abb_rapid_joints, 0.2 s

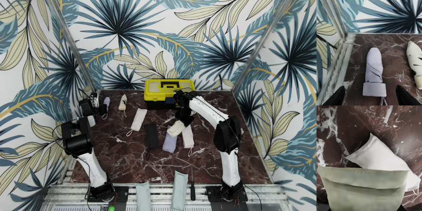R joints 29 123 111 -78 1 76, 366 -105 99, 0 -1 -100, -74 -68 1, 52. L joints 21 115 66 18 15 10, 519 453 81, 86 4 -51, 4 -100 -1, 77. Camera -110 61 881, 62 -1 -78, 0 -100 1
T_ROB_R: MoveAbsJ [28.8,122.7,110.7,-77.7,0.8,76.0], vmax, fine, tool0;
T_ROB_R: g_MoveTo 51.7;
T_ROB_L: MoveAbsJ [20.7,114.6,65.5,18.2,14.9,9.7], vmax, fine, tool0;
T_ROB_L: g_MoveTo 77.0;

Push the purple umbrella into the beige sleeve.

T_ROB_R: g_MoveTo 12.6;
T_ROB_L: MoveAbsJ [20.5,114.9,64.1,18.8,15.5,9.5], vmax, fine, tool0;
T_ROB_L: g_MoveTo 77.6;
